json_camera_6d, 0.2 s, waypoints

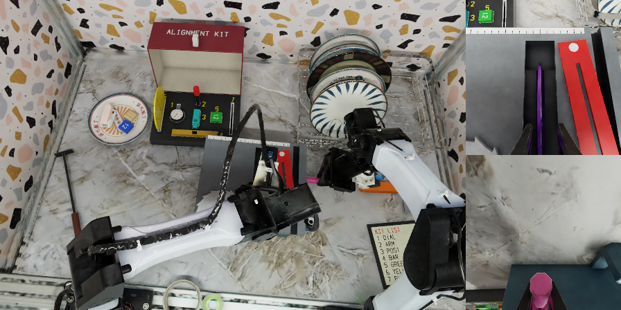R 233 66 878, -35 38 86, -11 89 -44, 15. L 71 75 775, 8 -24 97, 99 10 -6, 25. Camera 887, 1 -43 -90
{"right": {"position": [0.233, 0.066, 0.878], "rotation": [0.930, 0.249, 0.269, -0.111, 0.891, -0.440], "gripper": 0.015}, "left": {"position": [0.071, 0.075, 0.775], "rotation": [0.084, -0.964, -0.251, 0.993, 0.101, -0.056], "gripper": 0.025}}

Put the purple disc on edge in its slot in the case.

{"right": {"position": [0.224, 0.065, 0.878], "rotation": [0.921, 0.250, 0.297, -0.104, 0.895, -0.433], "gripper": 0.000}, "left": {"position": [0.067, 0.076, 0.792], "rotation": [0.095, -0.965, -0.243, 0.994, 0.106, -0.034], "gripper": 0.026}}
